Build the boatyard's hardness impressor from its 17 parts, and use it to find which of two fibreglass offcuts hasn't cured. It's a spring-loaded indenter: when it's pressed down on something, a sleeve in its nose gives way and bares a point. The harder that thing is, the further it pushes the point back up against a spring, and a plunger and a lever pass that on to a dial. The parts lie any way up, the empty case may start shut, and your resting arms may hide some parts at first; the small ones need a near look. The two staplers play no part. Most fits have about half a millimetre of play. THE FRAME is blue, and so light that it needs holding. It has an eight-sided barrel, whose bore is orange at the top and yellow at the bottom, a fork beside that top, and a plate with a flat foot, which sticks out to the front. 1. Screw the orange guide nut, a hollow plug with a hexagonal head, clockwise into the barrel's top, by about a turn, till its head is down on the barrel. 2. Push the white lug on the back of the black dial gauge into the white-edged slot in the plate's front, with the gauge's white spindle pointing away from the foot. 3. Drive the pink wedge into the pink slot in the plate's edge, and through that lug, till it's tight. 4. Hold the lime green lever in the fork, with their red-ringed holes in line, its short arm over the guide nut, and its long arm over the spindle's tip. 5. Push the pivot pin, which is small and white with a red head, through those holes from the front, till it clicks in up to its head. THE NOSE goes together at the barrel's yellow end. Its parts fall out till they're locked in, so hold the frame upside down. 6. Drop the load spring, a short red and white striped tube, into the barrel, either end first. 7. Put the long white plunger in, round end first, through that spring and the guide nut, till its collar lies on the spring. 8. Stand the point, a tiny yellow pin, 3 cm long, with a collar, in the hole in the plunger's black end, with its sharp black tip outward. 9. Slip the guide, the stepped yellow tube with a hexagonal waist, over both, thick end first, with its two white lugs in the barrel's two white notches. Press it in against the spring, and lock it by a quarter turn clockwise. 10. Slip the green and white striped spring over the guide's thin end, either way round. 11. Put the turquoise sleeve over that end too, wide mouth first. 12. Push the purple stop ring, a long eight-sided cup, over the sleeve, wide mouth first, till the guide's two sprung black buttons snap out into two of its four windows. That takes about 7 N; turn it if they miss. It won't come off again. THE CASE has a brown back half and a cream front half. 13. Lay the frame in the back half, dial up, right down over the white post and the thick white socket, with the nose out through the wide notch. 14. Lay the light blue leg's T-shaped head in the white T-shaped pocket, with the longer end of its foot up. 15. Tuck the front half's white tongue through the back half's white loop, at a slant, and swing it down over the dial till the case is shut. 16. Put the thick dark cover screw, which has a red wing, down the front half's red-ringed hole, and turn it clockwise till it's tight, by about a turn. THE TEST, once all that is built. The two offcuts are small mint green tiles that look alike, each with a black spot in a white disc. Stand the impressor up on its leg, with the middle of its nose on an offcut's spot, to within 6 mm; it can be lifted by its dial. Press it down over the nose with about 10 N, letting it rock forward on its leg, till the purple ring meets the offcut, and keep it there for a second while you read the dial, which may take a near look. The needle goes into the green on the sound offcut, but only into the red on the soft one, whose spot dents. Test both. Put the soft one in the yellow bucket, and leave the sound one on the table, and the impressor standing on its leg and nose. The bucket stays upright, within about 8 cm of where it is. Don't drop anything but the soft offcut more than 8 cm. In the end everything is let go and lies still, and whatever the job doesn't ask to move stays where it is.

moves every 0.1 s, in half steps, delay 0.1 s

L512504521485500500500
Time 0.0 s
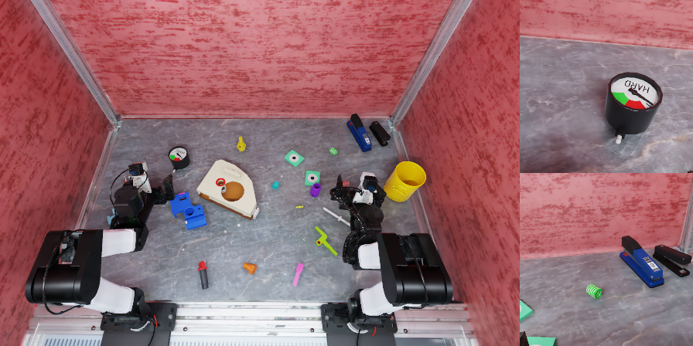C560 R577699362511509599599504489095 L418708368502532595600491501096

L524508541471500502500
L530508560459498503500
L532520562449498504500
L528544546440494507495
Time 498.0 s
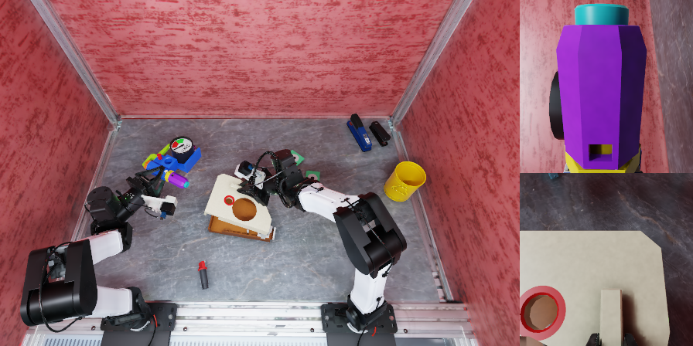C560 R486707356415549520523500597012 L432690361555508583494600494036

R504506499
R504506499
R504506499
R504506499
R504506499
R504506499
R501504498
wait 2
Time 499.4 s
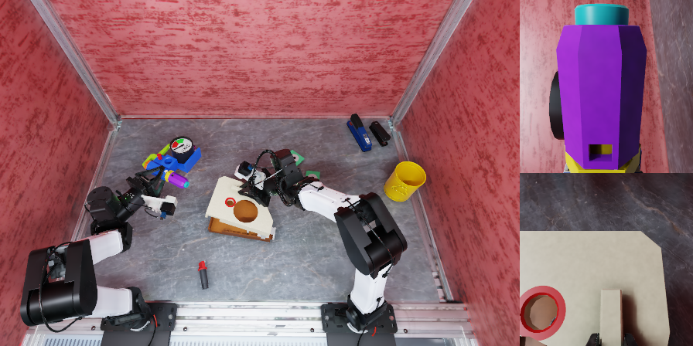C560 R488707355417553517522503597012 L432690361555508583494600494036

R585444484512500482490
R594480479509498479490
R596510471502496477490
R596522464499496475490
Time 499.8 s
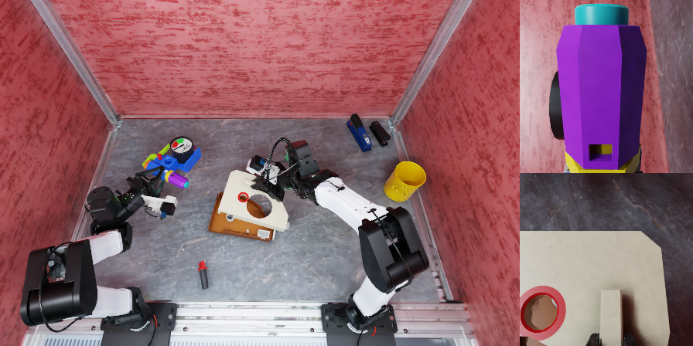C560 R499698354421557521523496597012 L432690361555508583494600494036

R596524456497494476490
R593518455498492478490
R593516455499490482490
R593516453497490482490
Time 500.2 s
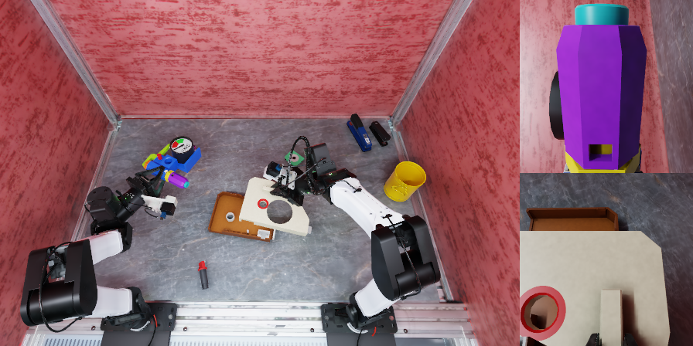C560 R514702351427566520521494598012 L432690361555508583494600494036

R591516449496488485490
R588512444494486487490
R585508442493484491490
R584508437493484496490
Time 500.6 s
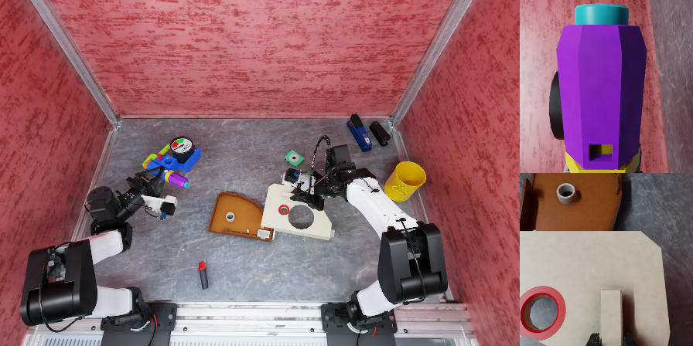C560 R529705348433572517519493598012 L432690361555508583494600494036

R579510434492484500490
R576508432490484503490
R566520433491482507490
R559532435490484509490
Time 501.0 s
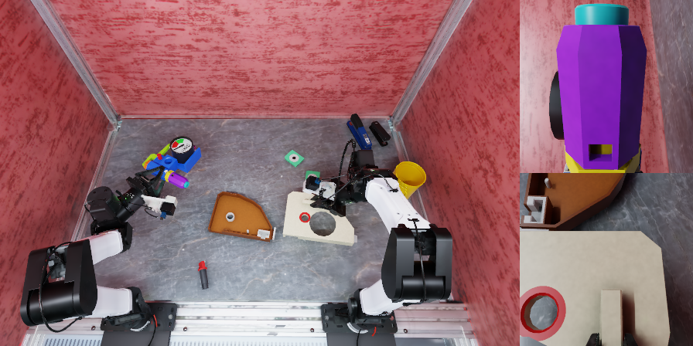C560 R544707343435575514515494599012 L432690361555508583494600494036

R547544439489484512490
R527538449488486510490
R513534457491490511490
R502530464493492510490
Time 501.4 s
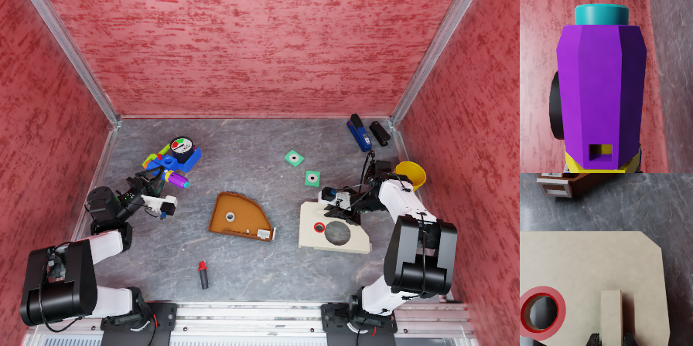C560 R553713338434575510510496599012 L432690361555508583494600494036

R501532468493496510490
R503532474492498509490
R500524479494498508490
R499520482494498508490
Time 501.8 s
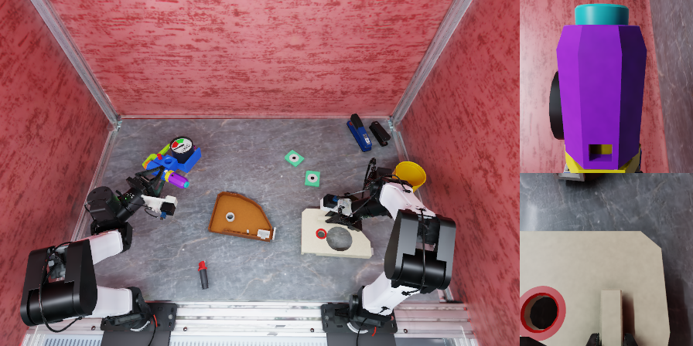C560 R555718335433574507507497600012 L432690361555508583494600494036

R499518482494500508490
R498518480494500508490
R498516480492502509490
R496514480492502509490
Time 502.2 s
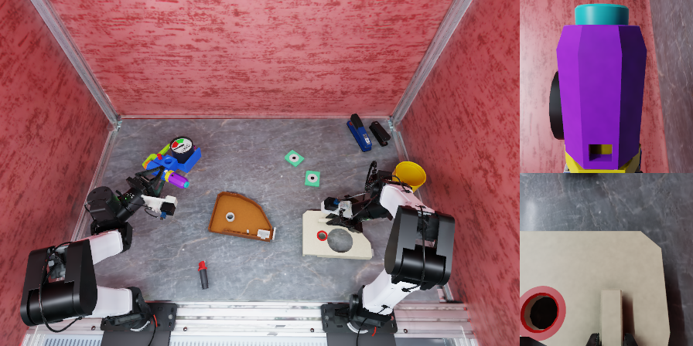C560 R556721335433574507506496600012 L432690361555508583494600494036

R495510481492502509490
R495504481492502509490
R493500481492502509490
R493500481492502509490
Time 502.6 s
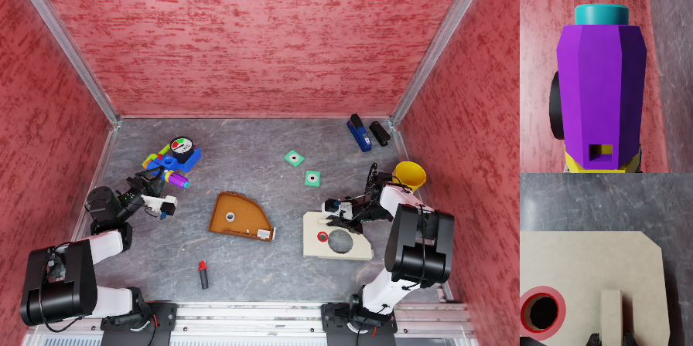C560 R557723335433574507506496600012 L432690361555508583494600494036

R493500481490502509490
R492500479490502509490
R493500481490502509490
R493498483491500507490
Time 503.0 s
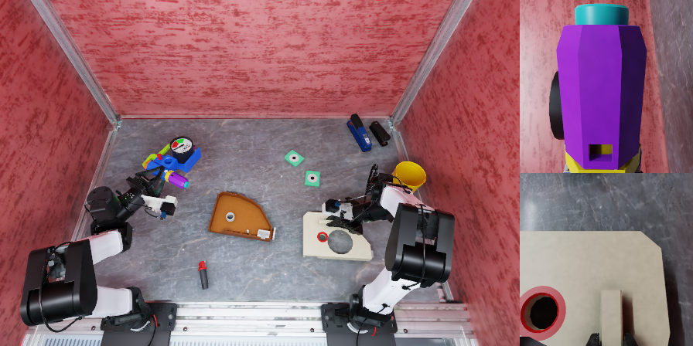C560 R556723334432573507506496600012 L432690361555508583494600494036

R495498489495500504490
R496498495
hold
hold
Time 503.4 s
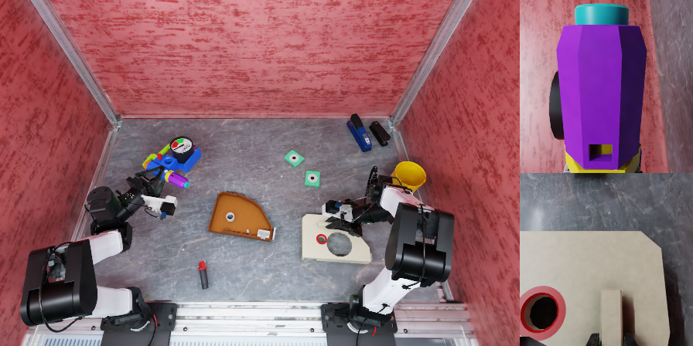C560 R556723333430571505507499600012 L432690361555508583494600494036

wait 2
R500504500
R498510501
R498514501
R499516502
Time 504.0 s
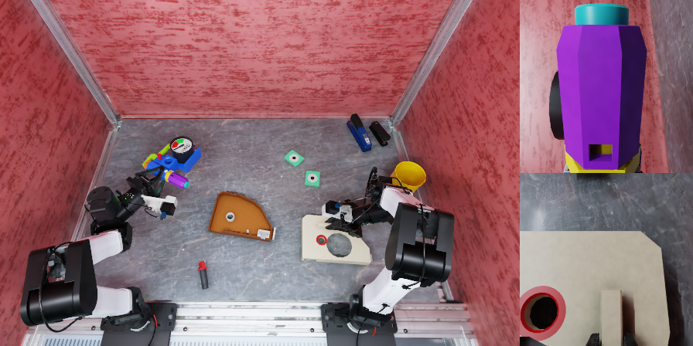C560 R555724332430571504507500600012 L432690361555508583494600494036

R500514506
R500510508
R501506510
R500506508
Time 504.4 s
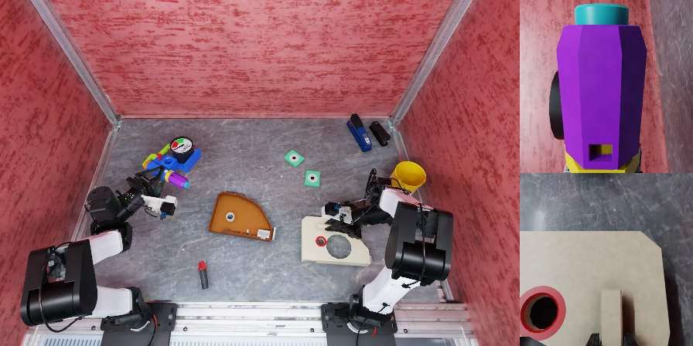C560 R555725332430571504507501600012 L432690361555508583494600494036

R500504508
R500504508
R502504506
R501502504
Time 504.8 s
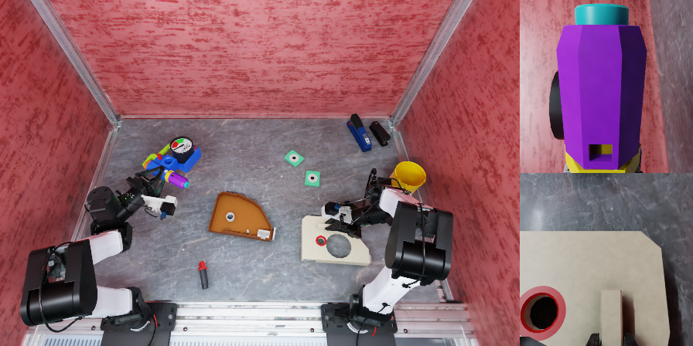C560 R556725332430571505507500600012 L432690361555508583494600494036

hold
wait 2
L530508487498514501490
L557514475496526501490
L565516471496532501490
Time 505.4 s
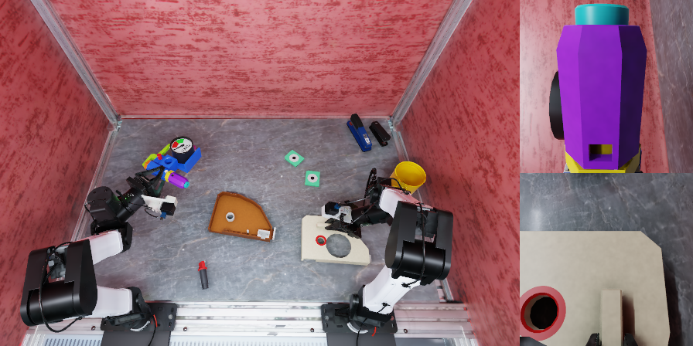C560 R556725333430571505507499600012 L433690361556508582493600495036

R502500499498500501518 L578522461494540502490
R502500499498500501518 L582524458494542502490
R502500499500500500516 L568526462494536502490
R511488501 L571530459492540500490
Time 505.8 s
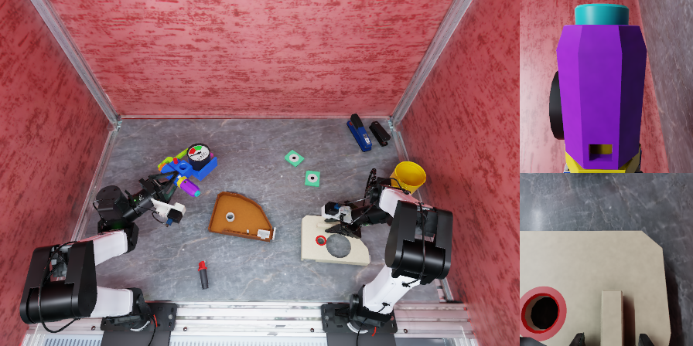C560 R556726333430571505507500600028 L445690356570508571492600496036

R521478500 L573536458490542501490
R523476500 L565534465490536501490
R529458500499496498500 L572532461492538500490
R528442496498492494500 L573528458494540502490
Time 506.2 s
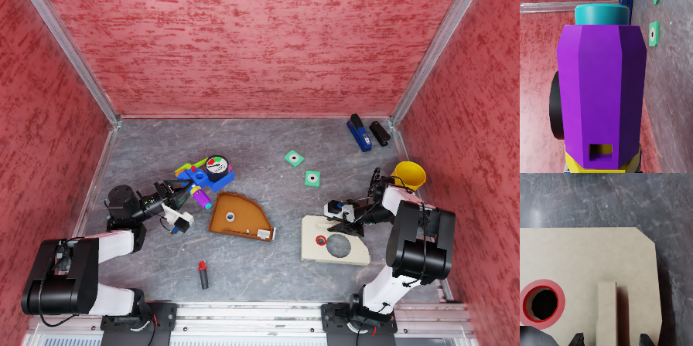C560 R558724333430571506508499600029 L455693351582510557491599496036

R525444493498492494500 L563526465494536502490
R492446488495484489500 L561520466496538501490
R460446482493476483500 L562516468496538499490
R445442489496472480500 L562518468496536499490
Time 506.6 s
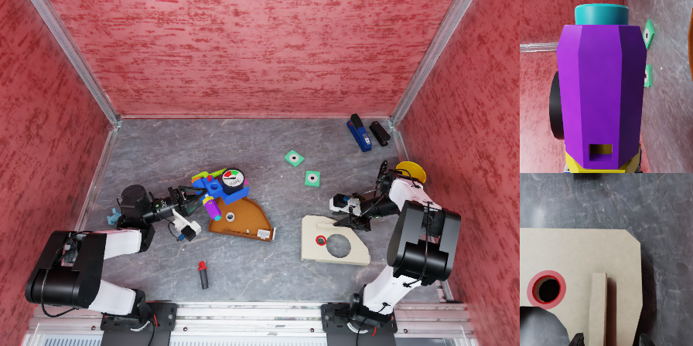C560 R559717335431572502503500600029 L465696345590511542489599497036

R438438493498472478512 L566520462494540500490
R442440494498476478512 L566520460496540499490
R446444495497480476507 L564516463496538499490
R444442493500480477518 L564520461496538499490
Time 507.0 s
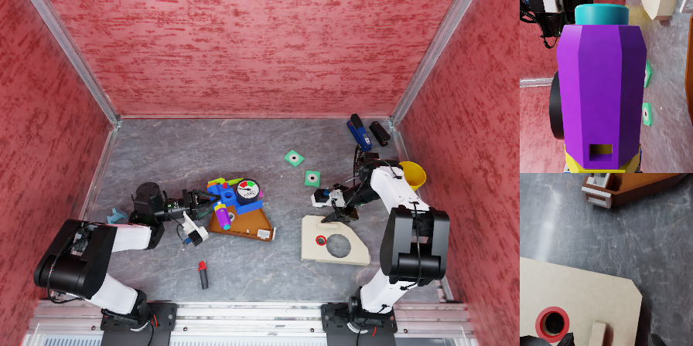C560 R547709336438578491485499599041 L476698340596511525489599498036

R444440493502482477518 L565520457496540499490
R446440495504482476509 L561520460495540497490
R446440493504482476518 L541516470495530497490
R445444491504484478518 L520512482496518499490
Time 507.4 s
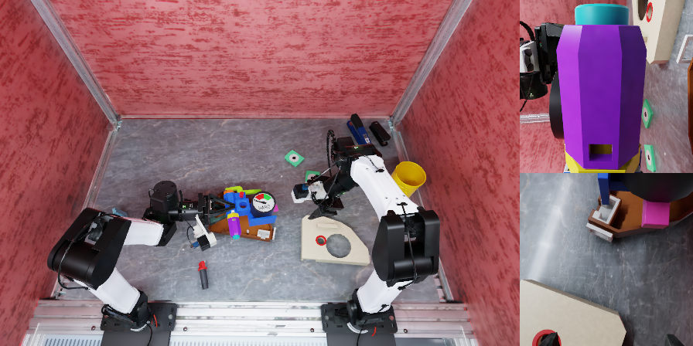C560 R535700337446583486472498596062 L486700334599511508489599499036

R449452490504484478509 L505508490496510499490
R450458491504486478514 L502506493496508499490
R455462494504486478514 L503506495496508499490
R462466496505488480508 L502508493494508502490
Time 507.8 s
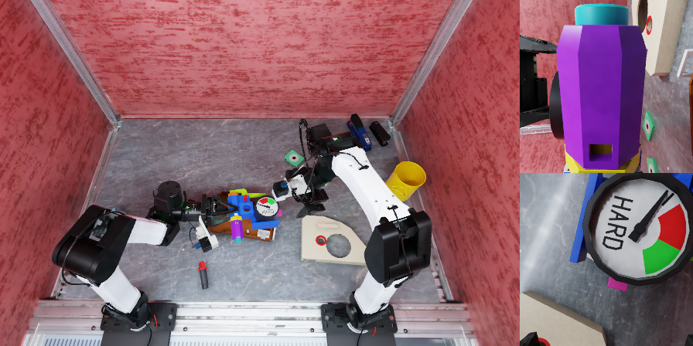C560 R524691336454588485461495592085 L487700333599510504490599500036

R470472496503492482500 L503508495494506502490
R477484494502494485500 L501508496494504502490
R482492495502496487500 L499508496494502502490
R484498496503496489500 L499508498
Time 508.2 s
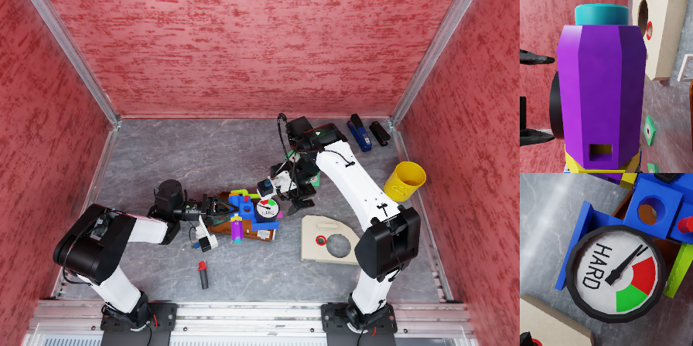C560 R517686336460590485455495589089 L487701332599510501490599499036

R487498499505496490500 L500504500
R488498501505498490500
R488498503506498492500
R488498503506498492500
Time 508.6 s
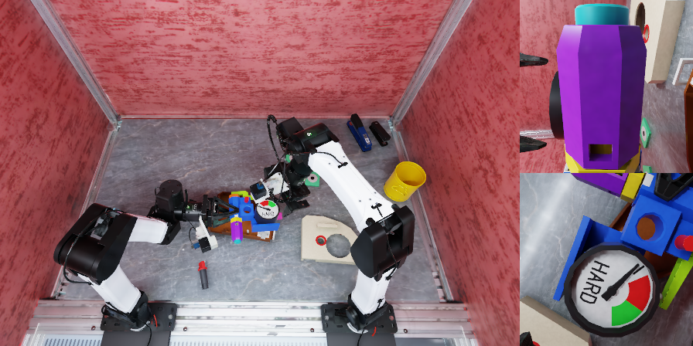C560 R513686335463592485452495588089 L487701332599511501489599497036

R488498503507496494500
R493496504505498495500
R497496505505500495500
R502498508505500495500
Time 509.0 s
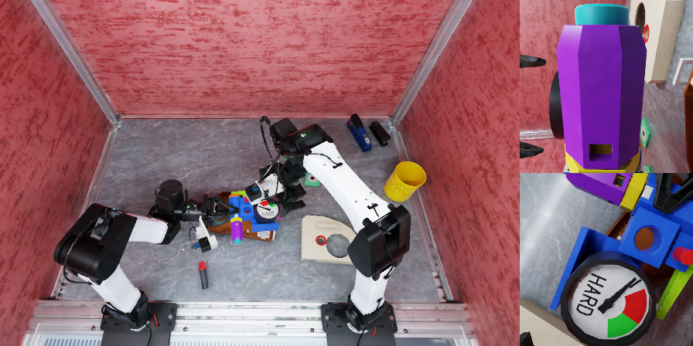C560 R511686334464592485450495587089 L487701332599511501489599497036

R504498505
R502498506
R502498506
R501498504
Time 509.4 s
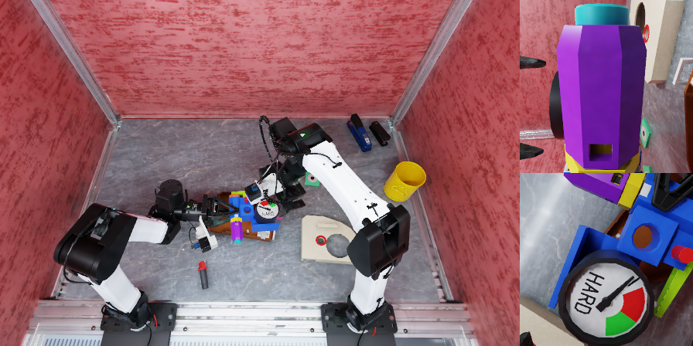C560 R511686335465593486450495587089 L487701332599511501489599497036

hold
hold
hold
hold
